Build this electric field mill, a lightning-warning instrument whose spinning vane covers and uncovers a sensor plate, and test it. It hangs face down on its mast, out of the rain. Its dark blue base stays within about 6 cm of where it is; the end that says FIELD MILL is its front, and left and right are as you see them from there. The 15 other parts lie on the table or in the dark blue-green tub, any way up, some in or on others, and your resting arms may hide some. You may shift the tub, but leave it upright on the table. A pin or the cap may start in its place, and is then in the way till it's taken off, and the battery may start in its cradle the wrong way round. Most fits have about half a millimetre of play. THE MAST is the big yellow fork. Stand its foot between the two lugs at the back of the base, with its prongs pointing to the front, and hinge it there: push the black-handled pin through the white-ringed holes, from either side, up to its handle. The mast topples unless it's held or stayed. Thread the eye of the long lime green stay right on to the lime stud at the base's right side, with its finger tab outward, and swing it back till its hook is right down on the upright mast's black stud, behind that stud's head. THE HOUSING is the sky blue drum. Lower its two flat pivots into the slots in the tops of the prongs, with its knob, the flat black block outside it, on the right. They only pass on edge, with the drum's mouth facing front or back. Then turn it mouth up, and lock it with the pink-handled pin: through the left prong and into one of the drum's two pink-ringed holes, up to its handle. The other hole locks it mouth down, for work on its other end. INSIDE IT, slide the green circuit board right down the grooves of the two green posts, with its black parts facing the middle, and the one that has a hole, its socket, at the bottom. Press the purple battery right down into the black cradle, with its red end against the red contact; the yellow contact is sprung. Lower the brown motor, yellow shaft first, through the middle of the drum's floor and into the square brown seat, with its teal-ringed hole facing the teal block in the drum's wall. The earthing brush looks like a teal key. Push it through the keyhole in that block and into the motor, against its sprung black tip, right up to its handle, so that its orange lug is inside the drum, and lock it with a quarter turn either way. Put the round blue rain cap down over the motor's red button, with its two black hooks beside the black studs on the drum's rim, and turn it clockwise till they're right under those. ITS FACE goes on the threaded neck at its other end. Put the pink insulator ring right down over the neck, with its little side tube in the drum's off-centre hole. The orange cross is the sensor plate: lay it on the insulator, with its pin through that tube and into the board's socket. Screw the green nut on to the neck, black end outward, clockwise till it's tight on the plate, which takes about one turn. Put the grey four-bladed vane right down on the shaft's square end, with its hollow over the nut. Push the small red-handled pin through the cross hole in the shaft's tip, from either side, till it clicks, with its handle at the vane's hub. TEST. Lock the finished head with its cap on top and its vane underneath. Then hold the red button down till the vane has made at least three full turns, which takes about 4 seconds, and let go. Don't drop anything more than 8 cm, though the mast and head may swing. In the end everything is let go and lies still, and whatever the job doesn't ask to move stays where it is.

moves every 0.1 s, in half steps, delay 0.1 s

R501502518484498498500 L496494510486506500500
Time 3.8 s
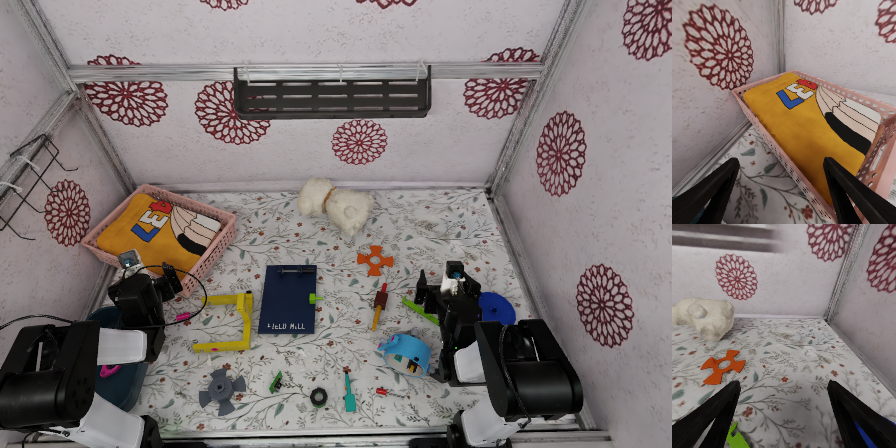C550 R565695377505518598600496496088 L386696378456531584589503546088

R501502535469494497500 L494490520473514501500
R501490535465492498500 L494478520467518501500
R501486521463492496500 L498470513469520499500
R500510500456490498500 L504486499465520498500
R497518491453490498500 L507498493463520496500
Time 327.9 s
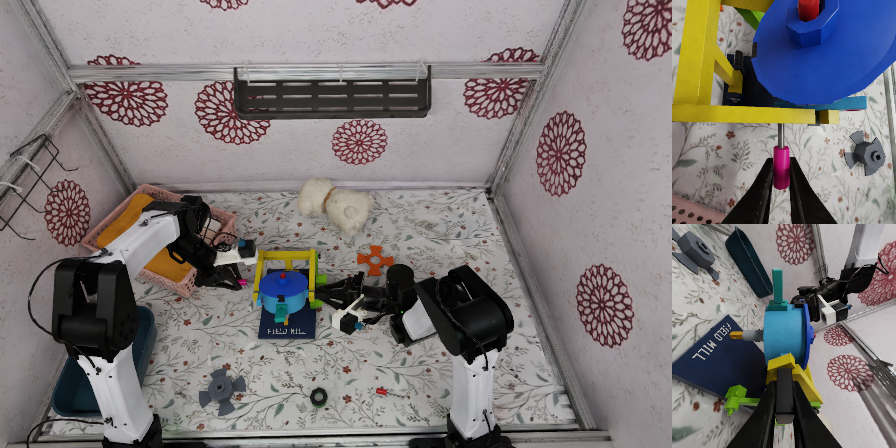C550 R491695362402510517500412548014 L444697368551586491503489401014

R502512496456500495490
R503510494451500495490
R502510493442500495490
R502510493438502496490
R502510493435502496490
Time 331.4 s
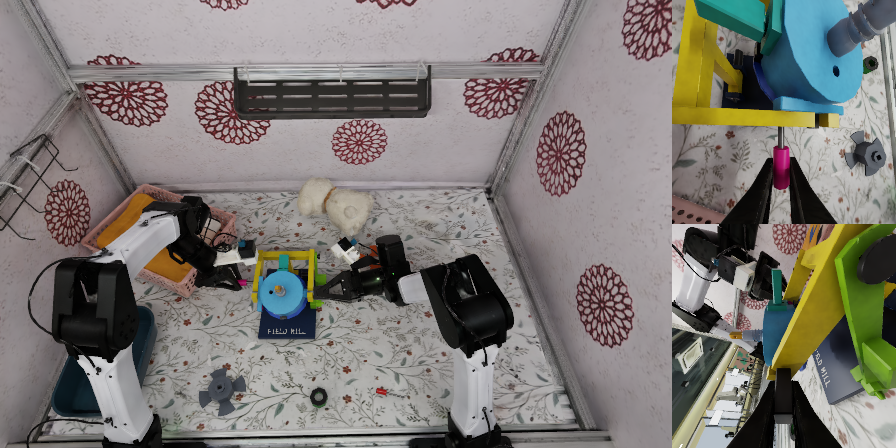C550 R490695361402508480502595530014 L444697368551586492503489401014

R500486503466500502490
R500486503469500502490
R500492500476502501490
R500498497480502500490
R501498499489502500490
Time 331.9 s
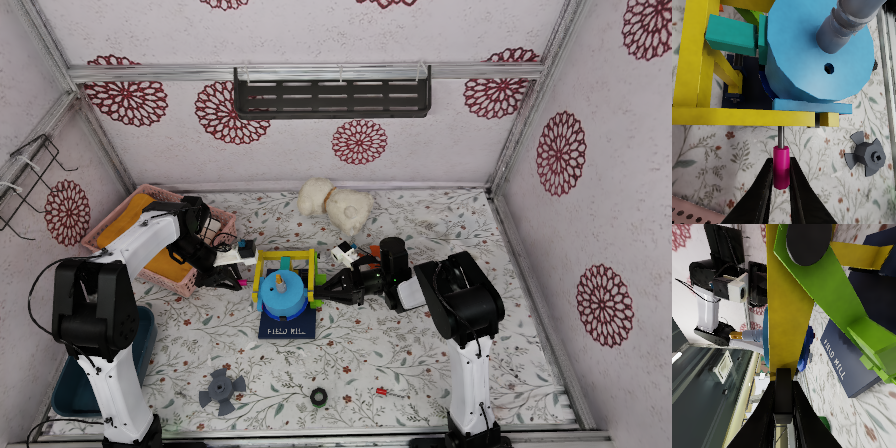C550 R490695361402503478502600507014 L444697368551585491503488401014

hold
hold
hold
hold
R500498500507500502490
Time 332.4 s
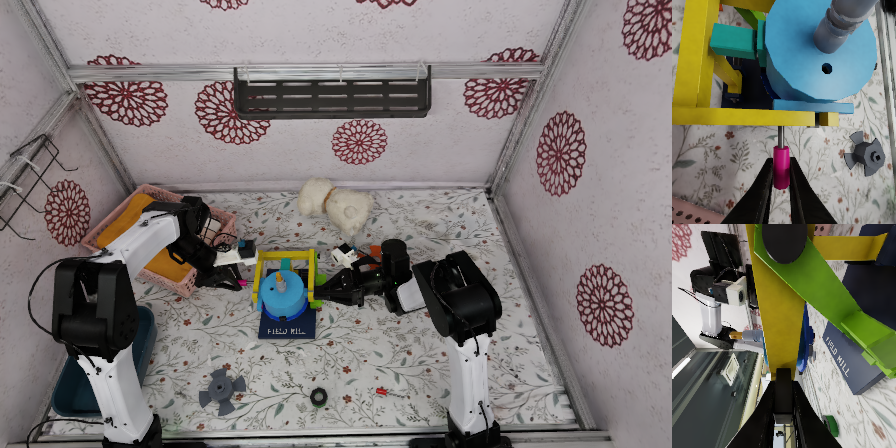C550 R490695361402503478502600502014 L444697367551585491503488401014

R500498500506500503490
hold
hold
R500496500
R500496500
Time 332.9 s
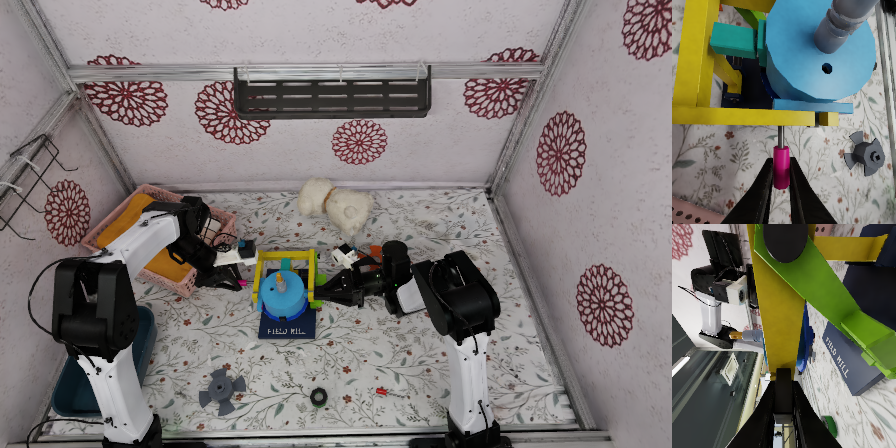C550 R490695361402502479502600504014 L444697367551585491503488401014

R500496500
hold
hold
hold
hold
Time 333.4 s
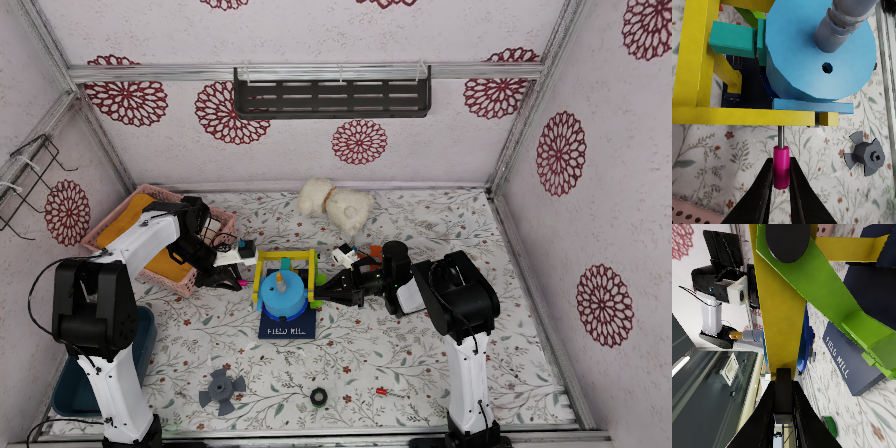C550 R490695361402502479502600504014 L444697367551585491503488401014

R500496500501500499520
R500496500501500499520
R500498500500500500516
hold
hold
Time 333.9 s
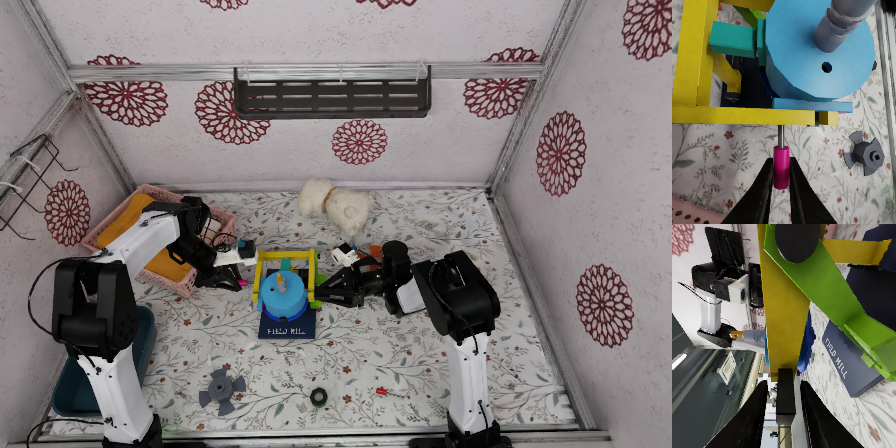C550 R490694361402502479501600507032 L444697367551585491503488401014

R500500500494500497500
R500500500494500497500
hold
hold
hold
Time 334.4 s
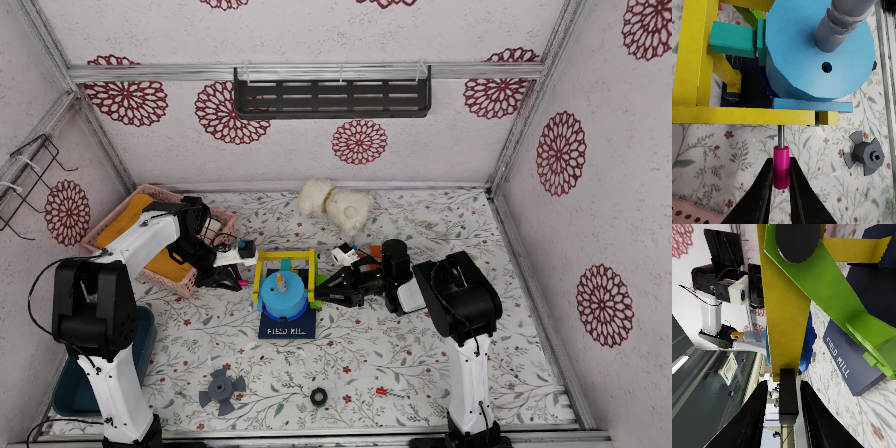C550 R490694361402503479502600504032 L444697367551586491503488401014

hold
hold
hold
hold
L506500500
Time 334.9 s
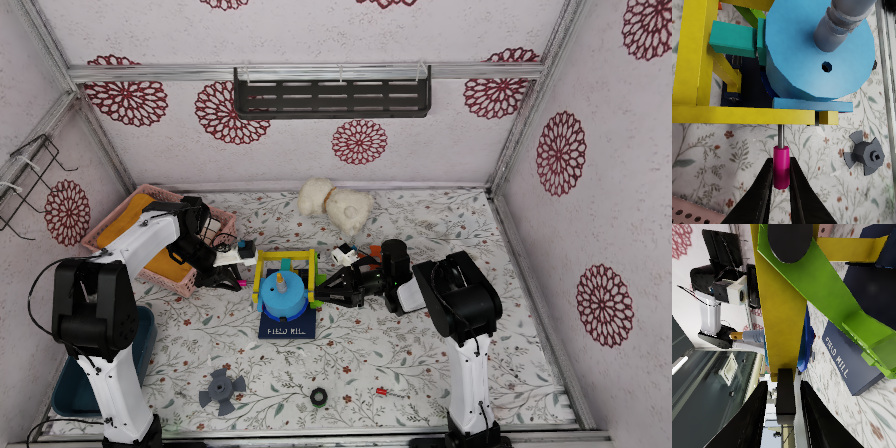C550 R490695361402503479502600504032 L443697367551586491503488401014

L511504500499500501500
L511504500
L517504500
L520504500
L524504502
L527504502
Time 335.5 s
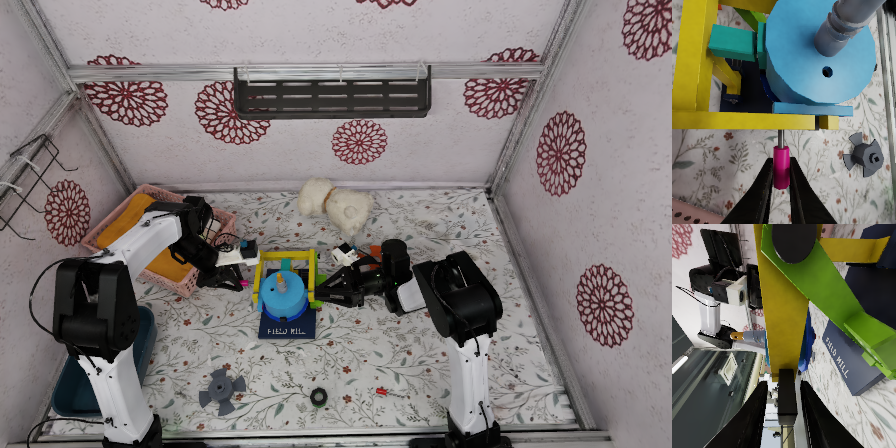C550 R490695361402503479502600505032 L445697367551586491503488401014

L521504502
L520504500
L521504502
L520504500
L517504500
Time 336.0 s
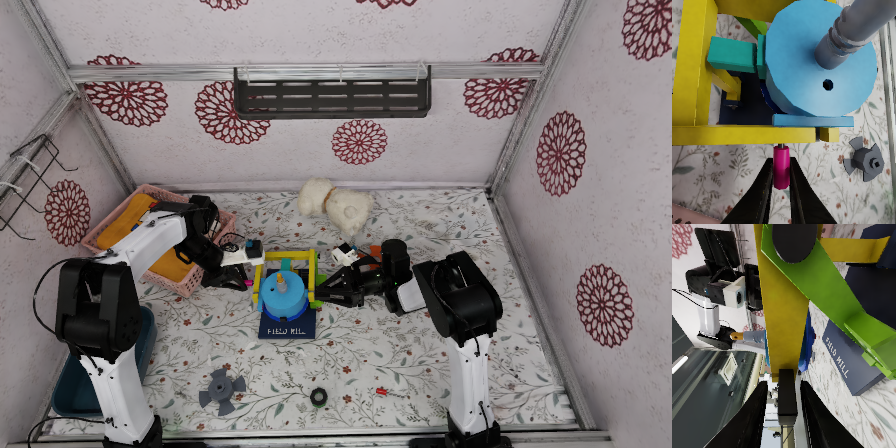C550 R490695361402503479502600505032 L448697367550586491503488401014

L513504502
L510504502
L510504502
L510504502
L507504502
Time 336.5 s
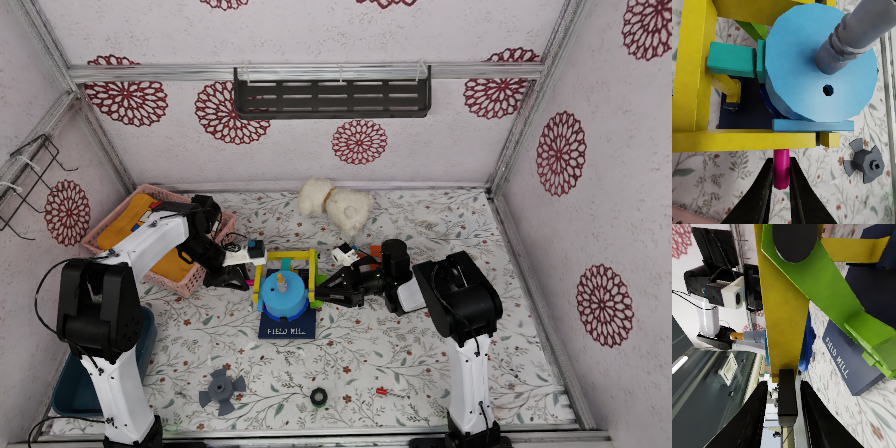C550 R490695361402503479502600505032 L449697367550586491503488401014

L504504502
L503504500
L501504501
L501504501
L503504500
L503504500
L503504500
L501504501
L501504501
L501504501
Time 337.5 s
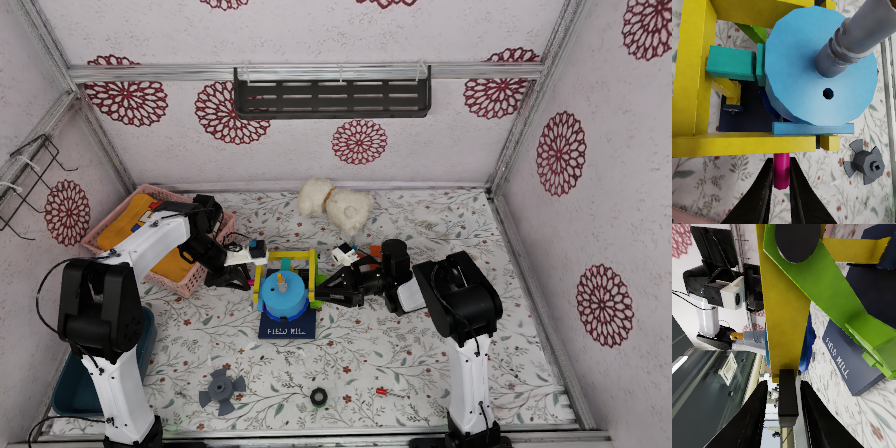C550 R490694361402503479502600505033 L449697367550586491503488401014

L503504500
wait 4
L500500500
hold
hold
hold
L500500500500500500490
hold
hold
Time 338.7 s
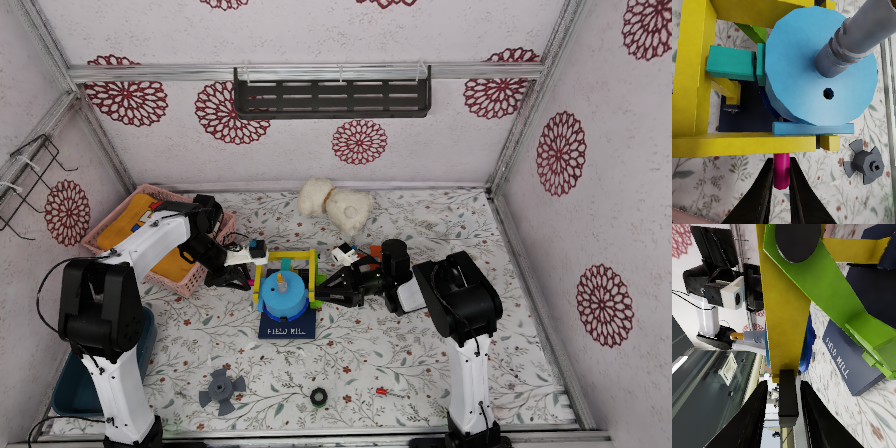C550 R490694361402503479502600505033 L449697367550586491503488401014

hold
hold
L500500500500500500521
L500500500500500500521
L500500500500500500516
L493498498
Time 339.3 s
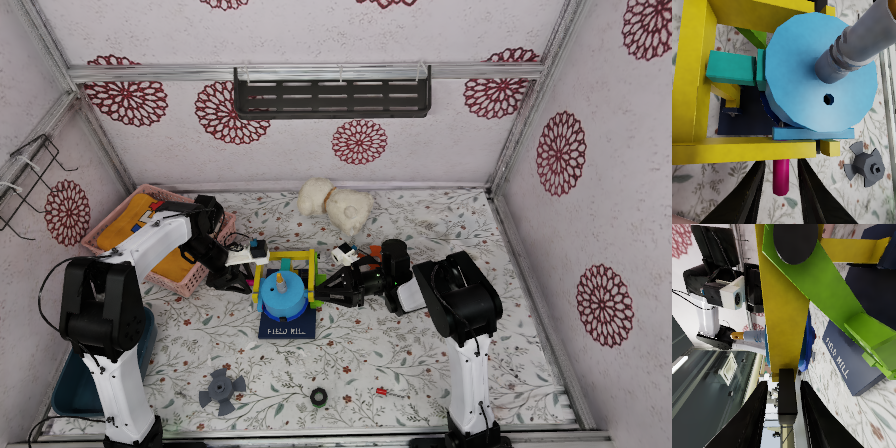C550 R490694361402503479502600505033 L450697368551585490502487401033

L492496500
L492498500
L492498500
L492498500
L493498498
L493498498
L496498498
L496496498
L497496497
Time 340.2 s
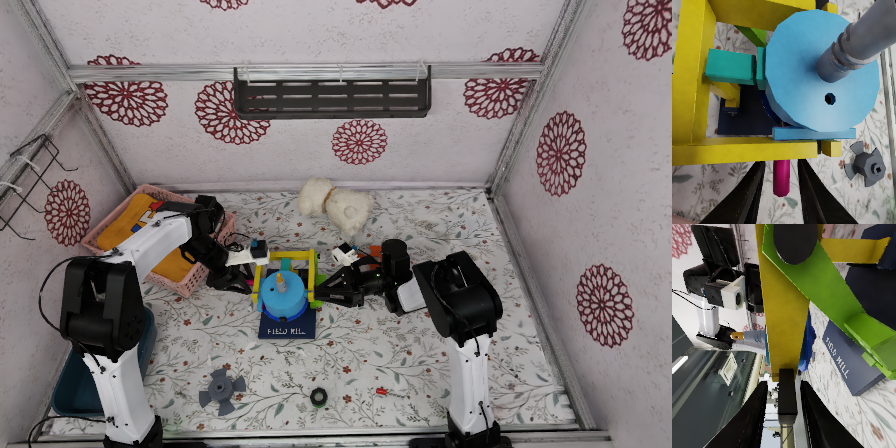C550 R490694361402503479502600505033 L450697368550586490502487401033

L499496499
L500496500
L500496500
L500496500
L500494500
L500496500
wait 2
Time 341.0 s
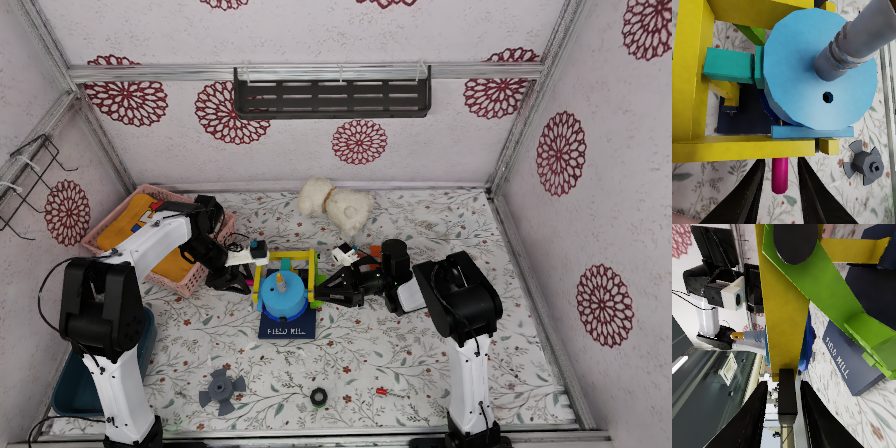C550 R490694361402503479502600505033 L449697367550586490503487401033

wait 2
R520504500499500499500 L487480501
R540510501496500496500 L472458502500500503500
R554498504503500492512 L445448509503494506511
R558486503507500487512 L426448513503488509511
R547486491507496487507 L429464504501488510506
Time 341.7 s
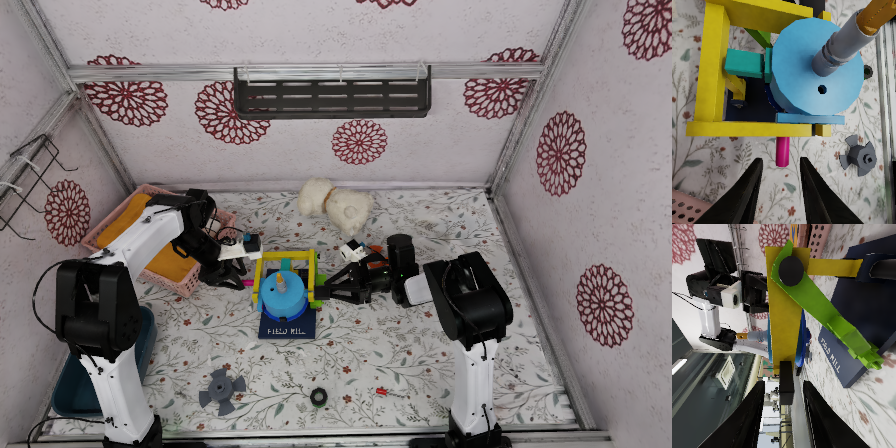C550 R496693366402506483504600509044 L443691369549587493507489401043

R544488474510496485500 L425488497498484513500
R545484463513498479500 L422504491498480516500
R549478459519500476500 L414514488497476517500
R546470456526502475500 L407520487497472520500
R539468454527500477500 L408524488497470520500
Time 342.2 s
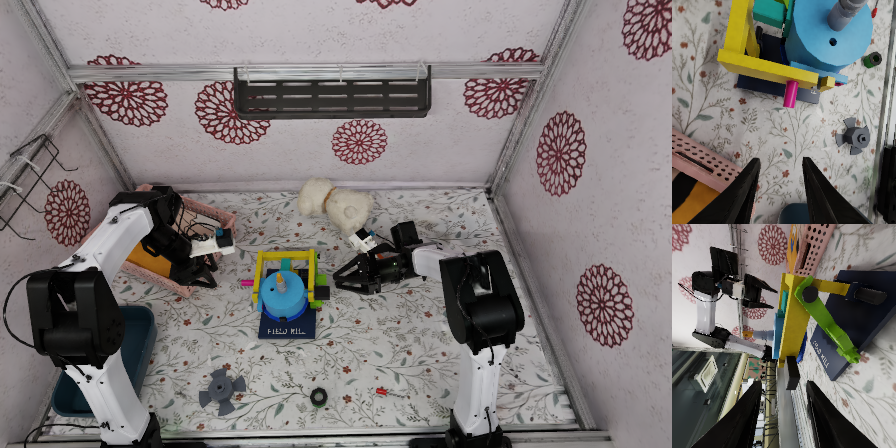C550 R502688366402517486514596522044 L427689367542591499521488403043

R528480460523500478500 L411526488497470520500
R528494468519502479500 L413526487498468521500
R529498472519504479500 L411526483498468521500
R530500474517506481500 L416524481500468520500
R530498474519506479500 L416524478500468520500
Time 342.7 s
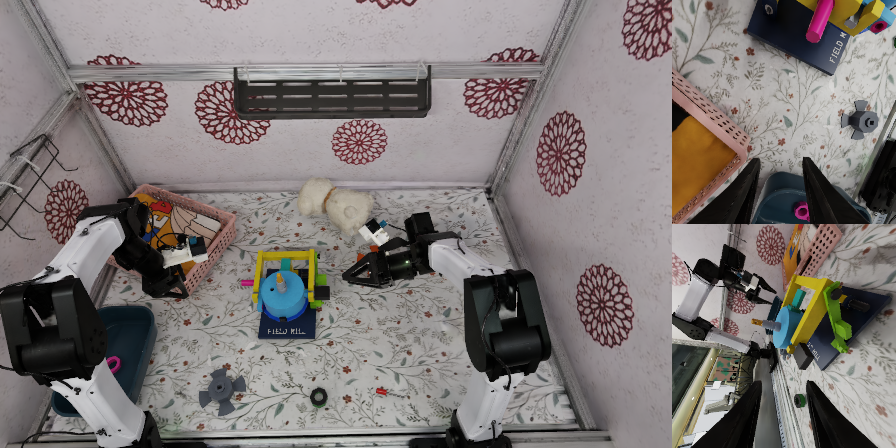C550 R507681363405531494526587542044 L411693362532595503541489410043

R530496474519506479500 L416524476497468520500
R530498477517506481500 L423524474497470520500
R530500477516506479500 L423524469495468518500
R532502475516508479500 L423526463495468518500
R529504475513508482500 L427524465495468518500
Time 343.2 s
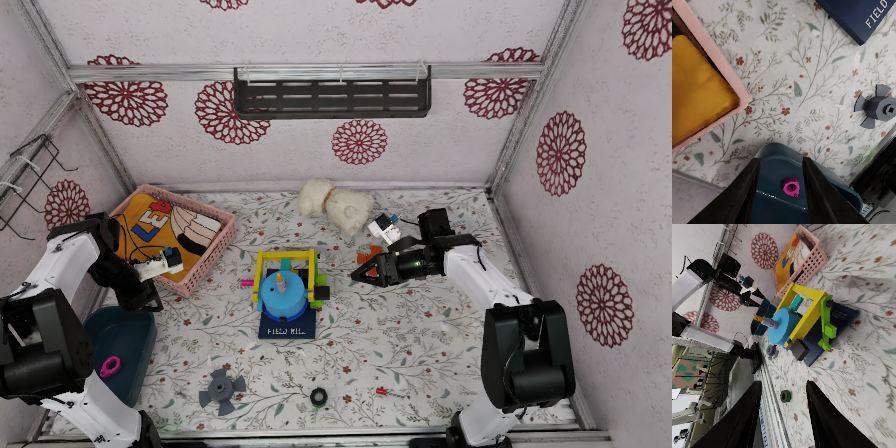C550 R512675361409542506538573556044 L396697355521598505559492420043

R533504474515508480500 L427524459495468518500
R534502478517508481500 L427524456495468518500
R532506478515508480500 L434524458495470518500
R533506477516508479500 L436524453494468520500
R534508475516510479500 L437526449494468520500
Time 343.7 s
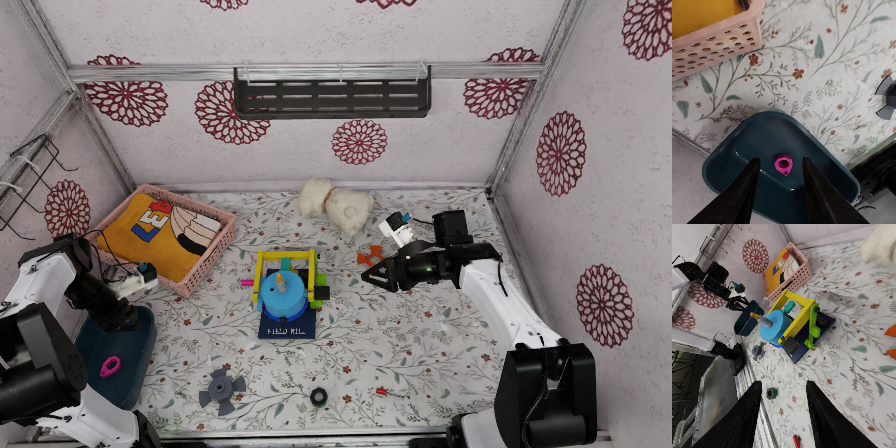C550 R518670359415549520549558565044 L384700345511599505575495434044

R534510478512510480500 L442524451494470517500
R539508477516512479500 L439524448495468518500
R542506477519512476500 L440526446497468520500
R534514478512510480500 L453522457498474516500
R534510478513510479500 L465528461496480510500
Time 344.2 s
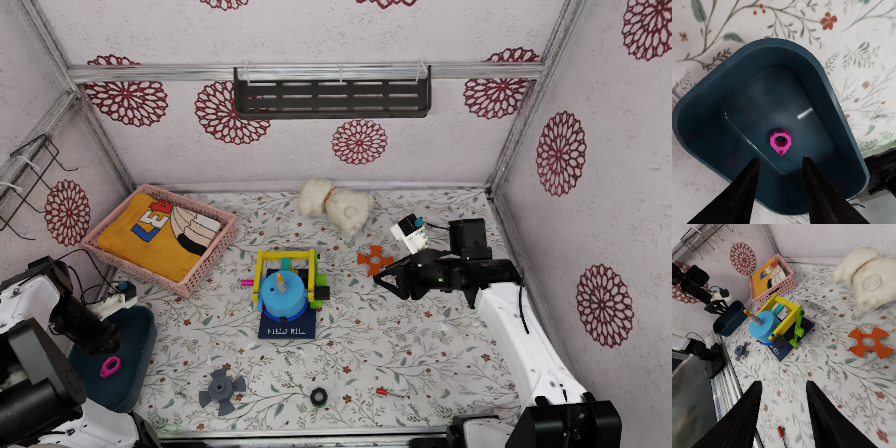C550 R525665356424553537561538570044 L375704333501600502586500450044

R534516481512510480500 L477534470496486507500
R533518479507510482500 L484538471493488504500
R532516481509510483500 L486526483496492504500
R530518482507510485500 L486512497498494504500
R527522482505510485500 L487508501
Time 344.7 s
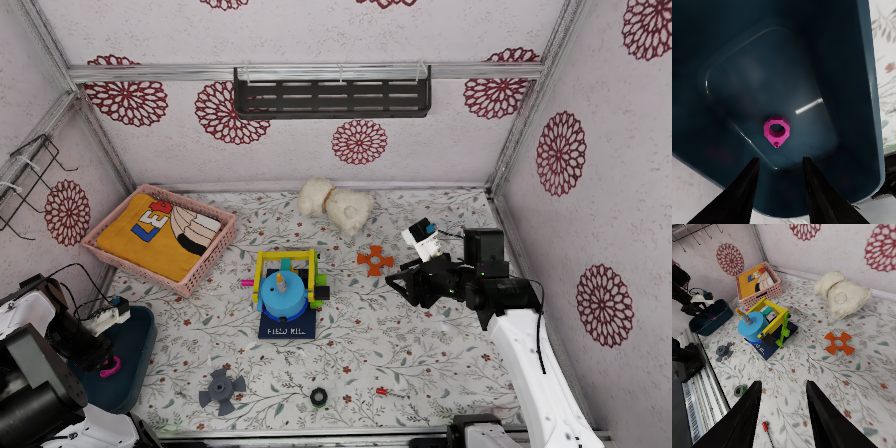C550 R531662353432554550569523569044 L373708328500600500589500454044

R523522486502508487500 L490508501
R517522489499506490500 L492508500
R516524488497504491500 L492508500
R514524486499504493500 L494508500
R513522485499504493500 L496508498
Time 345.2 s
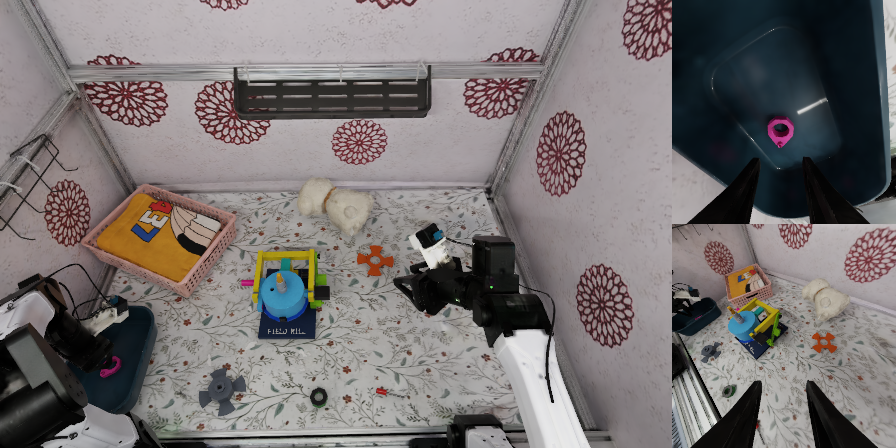C550 R534660351438553558573513567044 L372708328498600500590502456044

R512522486497504494500 L499506499
R509524492494502494500 L501506499
R506530494492500497500 L501506499
R504532496489500497500
R502532496490500498500
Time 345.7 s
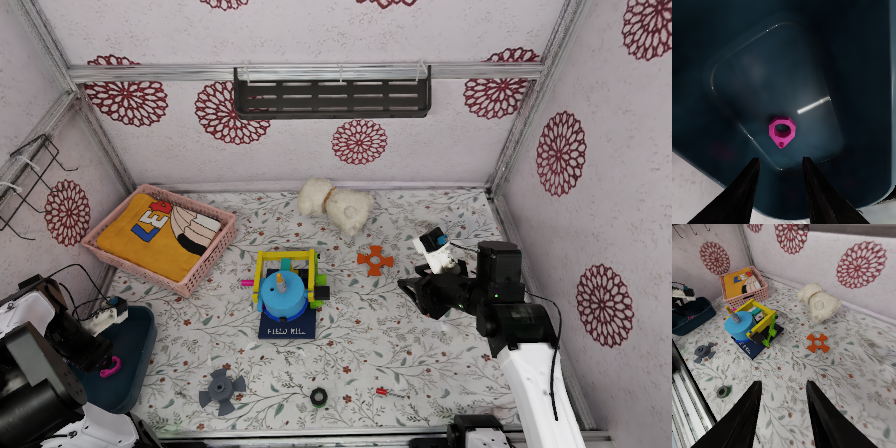C550 R536658350440552561575509566044 L372709328498600499590501456044

R502530496490500498500
R500530494490498498500
R500522497492498500500
R499516499494498500500
R500510500
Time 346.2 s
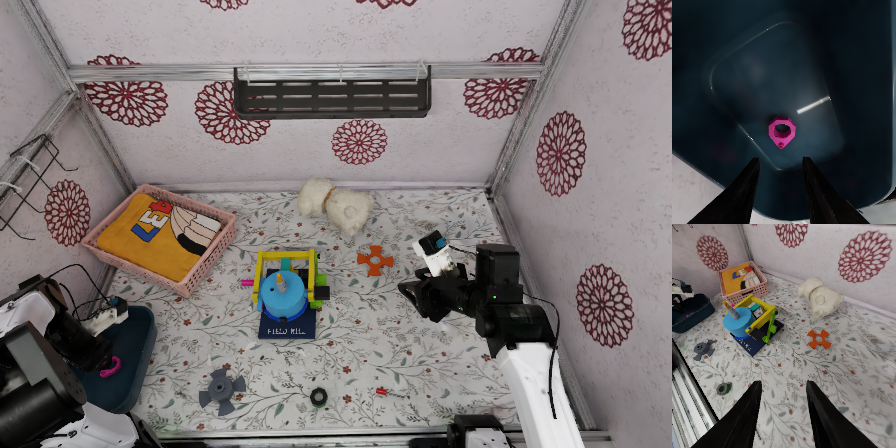C550 R536661350441554559575510566044 L372709328499600499590501456044

R499506499
hold
hold
hold
L504502502500486500477
L508506506500472500477
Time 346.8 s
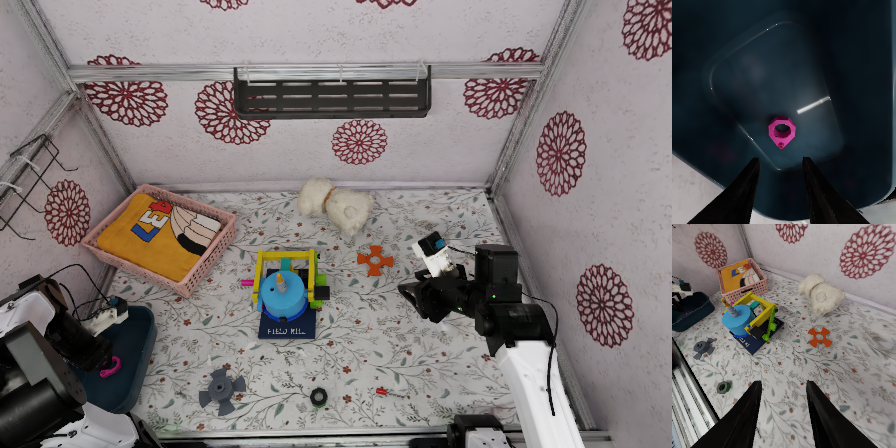C550 R536662350440555558575511566044 L372709328499600499590501457034

L510510507501460501487
L510510510501452501500
L508510511503448500500
L505510514504446502500
L507510513503446500500
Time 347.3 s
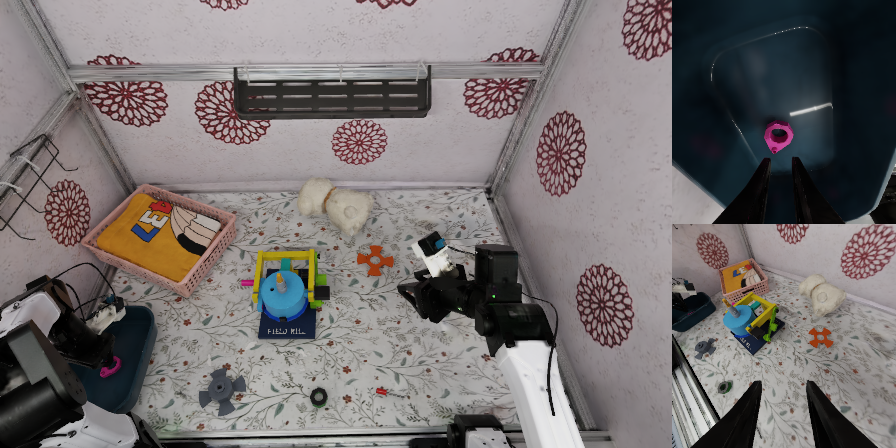C550 R536662350440555558574511566044 L374711329499600499599501483021

L508510514503446500500
L508510514503444500500
L508512514504444502500
L507512516504452502500
L504512518506460503500
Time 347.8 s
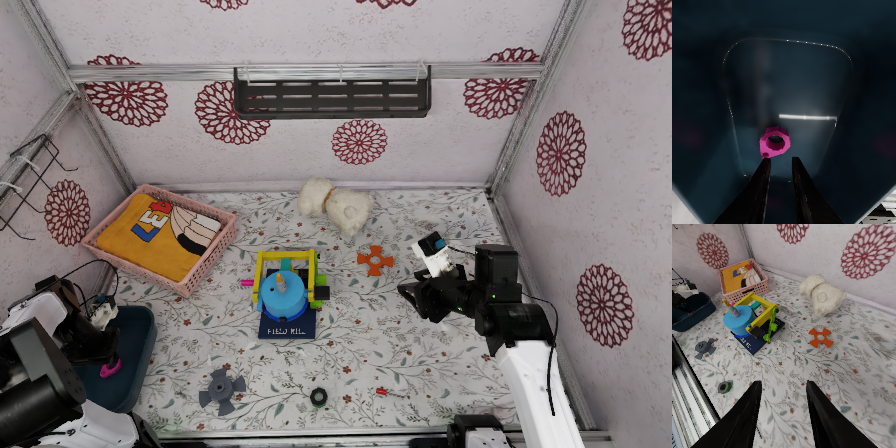C550 R536662350440555558574511566044 L375714331499600499599501515021

L500508517506472503500
L501510513503482503500
L500512508501488501500
L503516506501492501500
L501516504501494501500
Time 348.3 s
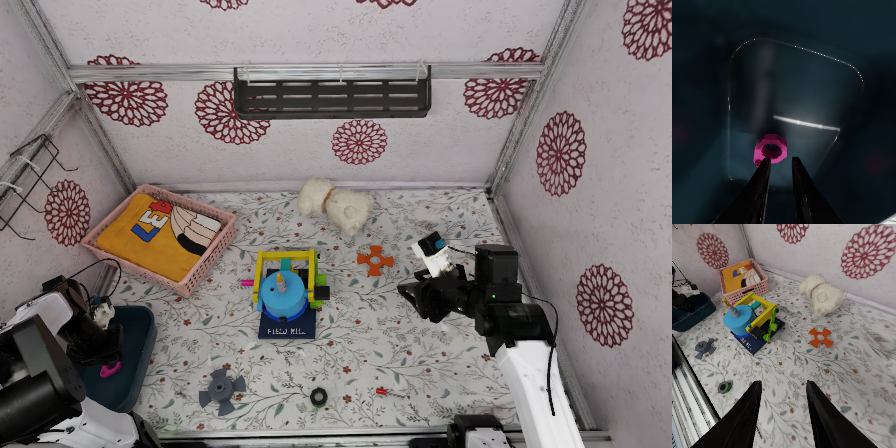C550 R536662350440555558574511566044 L376717332499600499596501527021

L500514506
L498514507
L498512507
L500510506501500501500
L500510506500500500500
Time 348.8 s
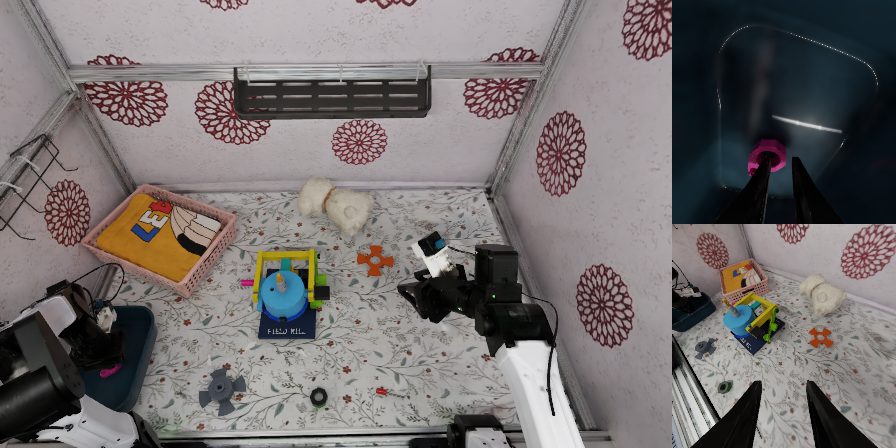C550 R536662350440555558574511566044 L376719331499600499596501529021

L500508506
L501504504
L501500504
L501500504
L501500504
L501498504
L501498504
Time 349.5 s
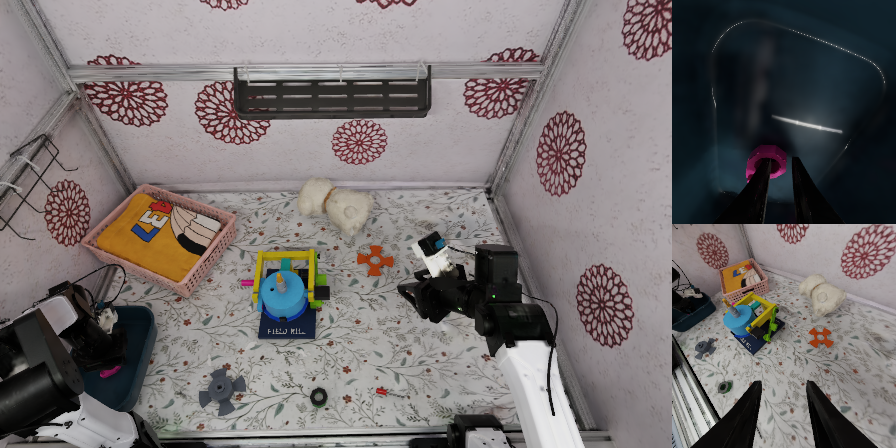C550 R536662350440555558574511566044 L376721331500600498596501529021

L500498503
hold
hold
hold
L499498501501500501479
L497498503500500503479
